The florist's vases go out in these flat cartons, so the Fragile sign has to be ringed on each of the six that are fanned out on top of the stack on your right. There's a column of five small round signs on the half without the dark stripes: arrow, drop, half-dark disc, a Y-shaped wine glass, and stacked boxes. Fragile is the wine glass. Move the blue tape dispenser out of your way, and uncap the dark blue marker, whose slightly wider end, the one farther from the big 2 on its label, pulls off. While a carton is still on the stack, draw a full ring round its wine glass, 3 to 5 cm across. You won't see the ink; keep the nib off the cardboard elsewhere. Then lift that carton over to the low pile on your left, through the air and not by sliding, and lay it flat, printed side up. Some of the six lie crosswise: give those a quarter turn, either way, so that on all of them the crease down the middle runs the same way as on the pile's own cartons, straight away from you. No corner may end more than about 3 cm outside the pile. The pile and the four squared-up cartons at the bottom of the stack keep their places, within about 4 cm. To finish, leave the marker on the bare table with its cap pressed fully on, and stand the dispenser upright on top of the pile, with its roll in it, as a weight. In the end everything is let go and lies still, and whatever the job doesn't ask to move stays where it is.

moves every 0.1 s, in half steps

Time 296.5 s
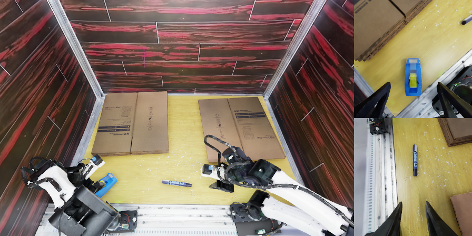C552 R533690311442581506515503599043 L411692316531588535575500433090

R478472504506494515500
R475472503506492515500
R477476503505494513500
R482480503506496510500
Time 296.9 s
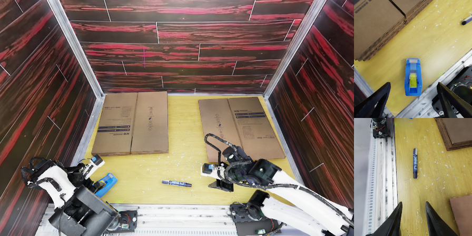C552 R531688311439579506513502599043 L411692316531588535575500434090

R488488503505498507500
R493494503
R496498500
hold
